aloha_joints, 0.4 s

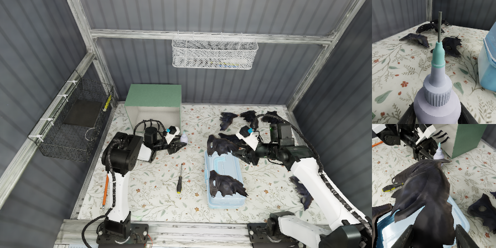R joints 5 65 53 -39 -40 -37, 274 -164 219, 40 70 -59, 85 -52 -3, 46. L joints -13 125 53 51 55 14, 419 65 65, 33 -92 -21, -94 -35 6, 43. Camera -114 58 877, 62 -1 -78, -1 -100 1
[-0.230, 2.177, 0.921, 0.897, 0.960, 0.244, 0.48, 0.092, 1.132, 0.926, -0.675, -0.700, -0.639, 0.51]

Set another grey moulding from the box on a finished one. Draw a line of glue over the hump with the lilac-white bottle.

[-0.223, 2.170, 0.920, 0.891, 0.956, 0.240, 0.42, 0.653, 1.277, 1.047, -0.524, 0.075, -0.118, 0.38]
